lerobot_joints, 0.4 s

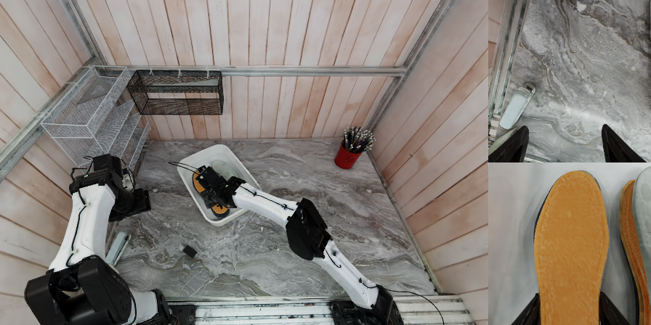R joints 53 149 133 -40 11 15, 405 181 44, 48 32 -81, 57 -82 1, 57. L joints 19 83 73 -66 0 0, 281 404 159, 23 8 -97, 33 -94 0, 73. Camera -51 61 801, 63 -1 -77, -2 -100 0
{"right_j1.pos": 53.4, "right_j2.pos": 149.2, "right_j3.pos": 132.7, "right_j4.pos": -39.5, "right_j5.pos": 11.2, "right_j6.pos": 15.0, "right_grip.pos": 59, "left_j1.pos": 19.4, "left_j2.pos": 82.8, "left_j3.pos": 72.7, "left_j4.pos": -65.5, "left_j5.pos": 0.2, "left_j6.pos": 0.2, "left_grip.pos": 77}

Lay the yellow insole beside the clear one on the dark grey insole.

{"right_j1.pos": 53.4, "right_j2.pos": 149.2, "right_j3.pos": 132.7, "right_j4.pos": -39.5, "right_j5.pos": 11.0, "right_j6.pos": 15.0, "right_grip.pos": 71, "left_j1.pos": 19.4, "left_j2.pos": 82.8, "left_j3.pos": 72.7, "left_j4.pos": -65.5, "left_j5.pos": 0.2, "left_j6.pos": 0.2, "left_grip.pos": 77}
